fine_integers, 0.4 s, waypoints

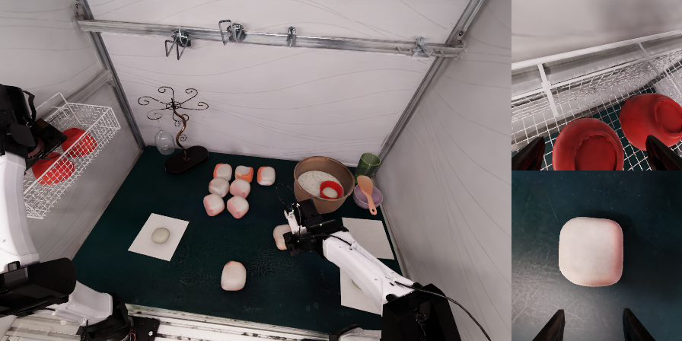R 284 -175 85, 37 16 -92, 41 -91 1, 50. L 284 522 401, 46 63 -63, 88 -40 24, 90. Camera -91 -58 804, 69 4 -72, 10 -99 4
28394,-17480,8505,-29354,-6268,-6118,4972,28437,52219,40077,-21130,-15394,-11944,8979

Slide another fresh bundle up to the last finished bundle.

29217,-16643,3710,-29312,-6147,-6243,4964,27360,48425,44922,-21095,-14707,-12725,8910
